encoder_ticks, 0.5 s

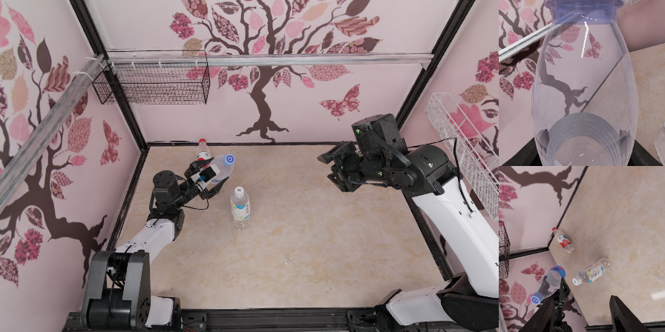R joints 33 80 107 -70 1 82, 289 -125 373, 62 36 -70, -51 -49 -71, 56. L joints -3 80 38 38 43 35, 384 174 252, 70 -71 -4, -61 -58 -54, 67. Camera -137 74 874, 65 0 -76, -1 -100 -1
2423,2964,3260,1248,2064,2976,56,2012,2954,2481,2481,2533,2444,67

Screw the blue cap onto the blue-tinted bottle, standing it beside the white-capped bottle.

2318,2939,3205,1221,2049,2845,56,2095,3133,2430,2711,2668,2252,27
